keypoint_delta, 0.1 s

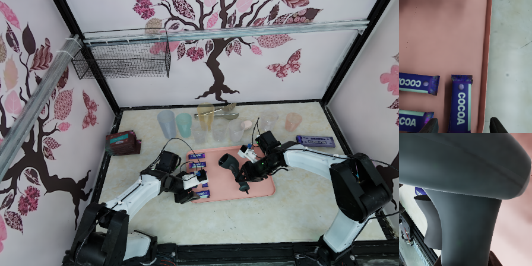R 124 812 379, -69 71 -12, 67 69 26, 34. L -58 815 335, 62 78 9, 18 -3 -98, 46. Camera 886, -4 79 61, 100 5 0

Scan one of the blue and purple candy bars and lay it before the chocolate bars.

R500500500523523509477477491 L508514505501500496501498506
